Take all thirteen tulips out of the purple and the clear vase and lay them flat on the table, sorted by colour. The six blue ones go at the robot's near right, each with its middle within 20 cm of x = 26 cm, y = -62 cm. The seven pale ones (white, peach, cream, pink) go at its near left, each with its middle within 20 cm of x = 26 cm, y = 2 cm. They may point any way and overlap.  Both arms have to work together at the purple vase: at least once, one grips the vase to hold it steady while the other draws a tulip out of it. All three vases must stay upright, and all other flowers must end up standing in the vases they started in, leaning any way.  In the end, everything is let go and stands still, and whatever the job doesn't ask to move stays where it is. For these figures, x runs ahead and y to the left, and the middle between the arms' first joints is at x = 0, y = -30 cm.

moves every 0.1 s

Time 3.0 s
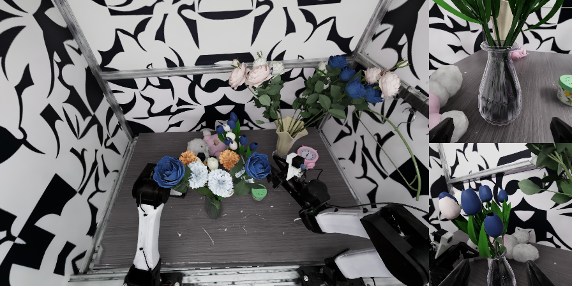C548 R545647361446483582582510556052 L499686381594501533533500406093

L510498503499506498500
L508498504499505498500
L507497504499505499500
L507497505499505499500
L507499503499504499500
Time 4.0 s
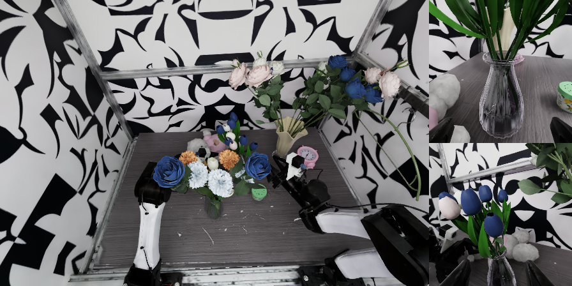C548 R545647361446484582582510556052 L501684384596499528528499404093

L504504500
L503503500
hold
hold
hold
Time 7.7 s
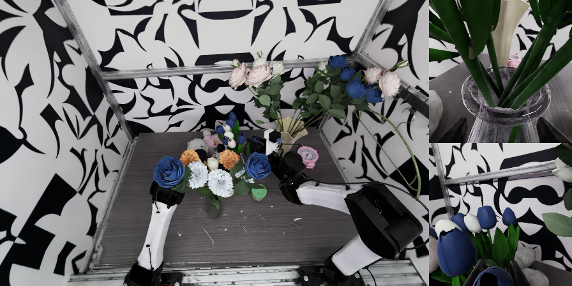C548 R530635380445484582583506556021 L521685389596500527527497404066

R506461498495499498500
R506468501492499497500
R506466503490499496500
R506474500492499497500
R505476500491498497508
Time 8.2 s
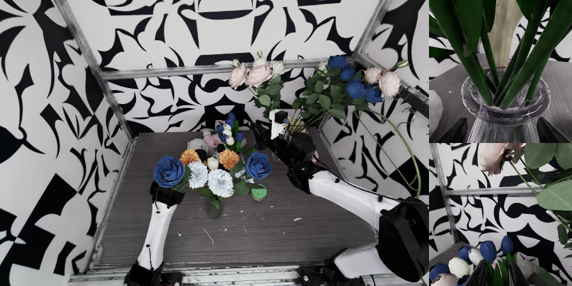C548 R531617381445488583583506556019 L521685389596500527527497404066

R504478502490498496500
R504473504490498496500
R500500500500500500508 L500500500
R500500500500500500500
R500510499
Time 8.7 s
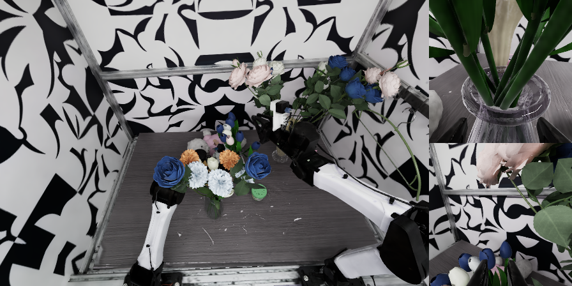C548 R531612383445492583583506556017 L521685389596500527527497404066

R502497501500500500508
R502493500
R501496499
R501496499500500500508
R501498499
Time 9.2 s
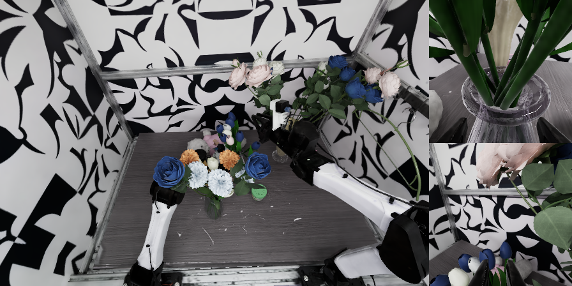C548 R531612384445492583583506556015 L521685389596500527527497404066

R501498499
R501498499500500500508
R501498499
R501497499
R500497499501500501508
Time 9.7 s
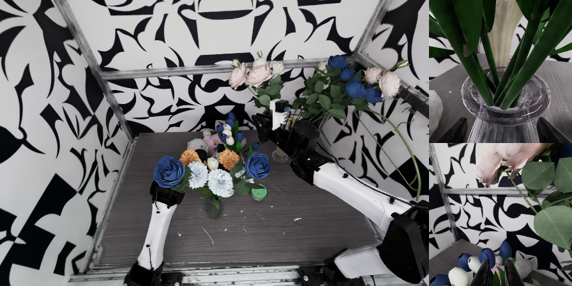C548 R531612384445493583583506556013 L521685389596500527527497404066

R500497499
R503511493502500502514
R508524488503501503500
R511536482503502505500
R512538481503503506495
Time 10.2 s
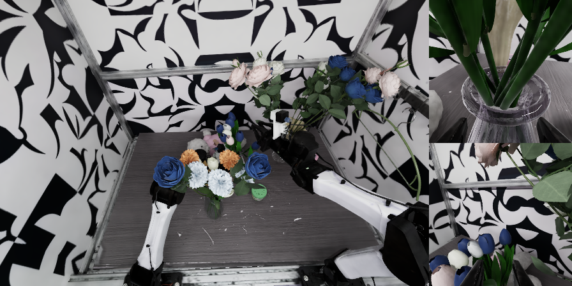C548 R533622380445494583583507555025 L521685389596500527527497404066

R513531481504504509504
R515526480505504510505
R514524479505504511517
R512521479505503511513
R509511484505503510507
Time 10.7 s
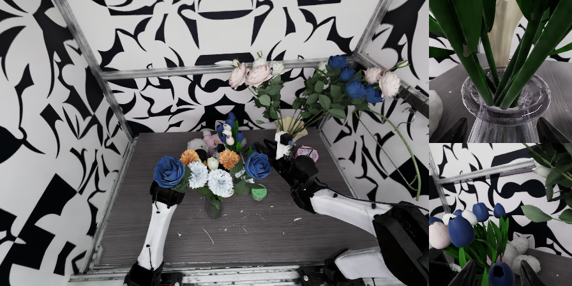C548 R538637373450490586585512551041 L521685389596500527527497404066

R508509487504503509511
R507511489503502508510
R507519490501502506506
R506521492499502505500
R504518493499501505500
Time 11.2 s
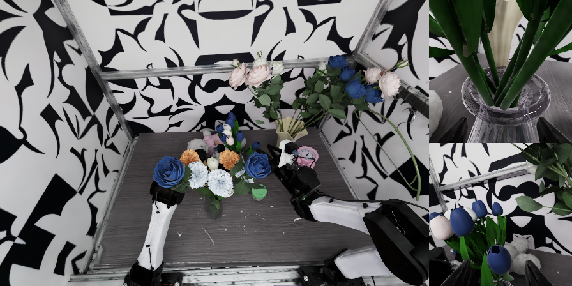C548 R541640370453484587585516550051 L521685389596500527527497404066

R504514493499501504500
R504515494499501504500
R503516494499501503500
R503518494498501503500
R503518494498500503500
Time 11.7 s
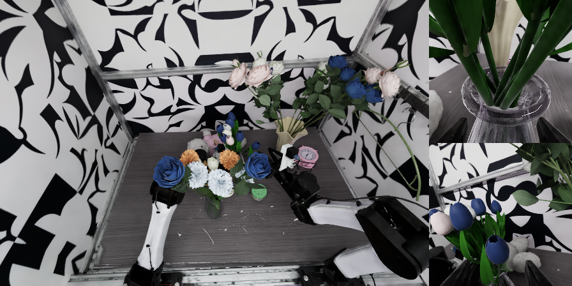C548 R542643369454482587585518549051 L521685389596500527527497404066

R502514495
R501511496
R501509497
R501510497
R501511497
